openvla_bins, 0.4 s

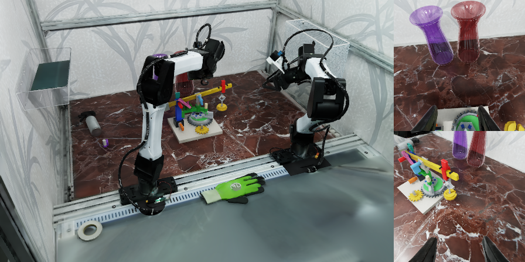R 294 -202 1343, -76 16 64, 48 -52 70, 51. L -11 -245 1369, -30 -4 95, 95 -10 30, 46. Camera 861, 0 -80 -60

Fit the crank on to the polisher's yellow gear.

128 128 128 128 128 128 141 92 136 135 120 129 124 124
